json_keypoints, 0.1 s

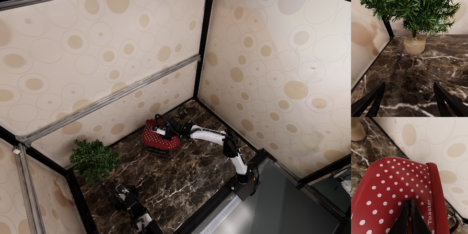R 529 -38 194, 70 27 -66, 62 -68 38, 7. L 384 347 82, 87 21 -44, 18 -98 -11, 95. Camera 8 247 1133, 47 -38 -80, -62 -79 1
{"right": {"points": [444.3, -70.8, 272.7, 520.3, -28.9, 188.7, 537.1, -47.4, 199.0]}, "left": {"points": [279.5, 320.8, 134.3, 394.8, 290.6, 75.4, 373.7, 402.7, 88.2]}}

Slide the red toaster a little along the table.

{"right": {"points": [453.3, -102.8, 301.3, 510.1, -40.9, 211.2, 546.1, -80.3, 223.6]}, "left": {"points": [279.5, 320.9, 134.4, 394.9, 290.6, 75.5, 373.7, 402.7, 88.4]}}
